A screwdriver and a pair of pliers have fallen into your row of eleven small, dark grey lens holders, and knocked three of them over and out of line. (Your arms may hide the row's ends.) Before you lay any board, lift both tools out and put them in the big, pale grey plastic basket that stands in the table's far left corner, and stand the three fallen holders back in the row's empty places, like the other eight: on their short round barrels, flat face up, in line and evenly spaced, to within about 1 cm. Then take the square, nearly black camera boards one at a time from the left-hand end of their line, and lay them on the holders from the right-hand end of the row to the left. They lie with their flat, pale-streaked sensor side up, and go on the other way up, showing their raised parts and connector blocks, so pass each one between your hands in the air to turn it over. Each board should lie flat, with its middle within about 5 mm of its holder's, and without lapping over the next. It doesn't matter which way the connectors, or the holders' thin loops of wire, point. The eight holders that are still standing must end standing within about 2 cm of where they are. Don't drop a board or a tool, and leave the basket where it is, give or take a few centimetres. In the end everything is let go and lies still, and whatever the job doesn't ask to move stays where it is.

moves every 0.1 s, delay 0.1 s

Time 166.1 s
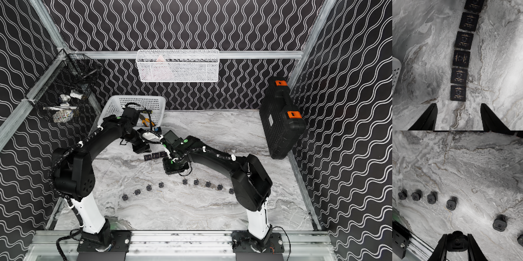C551 R468691343465594503587531539024 L438693377526595517534507406053

R511529494497499477500 L481524496486496518500
R514526496497500479500 L485522492487497516500
R514523497497500481500 L489520491488497514500
R511522498497499483500 L492519493489498513500
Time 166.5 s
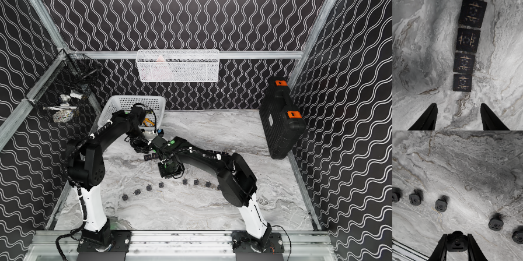C551 R468696342482598503590515541024 L434699379510599508534504406053

R511522496497499484500 L494520492489498512500
R511519495497500487500 L494515491491498509500
R511518496497500488500 L495513492493497507500
R509517497497500489500 L495513491493498506500
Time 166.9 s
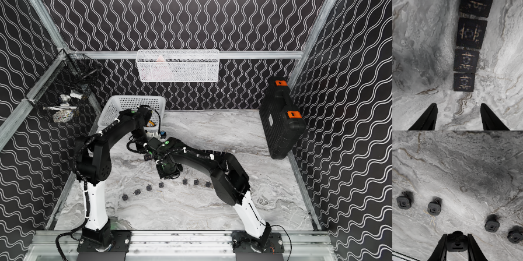C551 R469699342490599504590508542024 L433702379501600503534502406053

R508519497497500490500 L497514493493498506500
R508520496497500489500 L498517493493498506500
R509518496497500490500 L498515493494498505500
R508515497497500492500 L498511492494498503500
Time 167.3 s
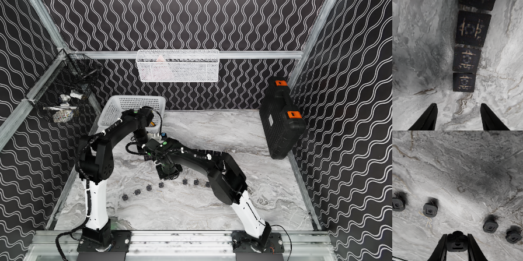C551 R469701342494600504590504543024 L433705379497600500534501406053

R508513497497501493500 L497507493495498502500
R508512497497501494500 L498507493495498502500
R507512497497501494500 L498507493496498502500
R507512497497501494500 L498507493496498502500
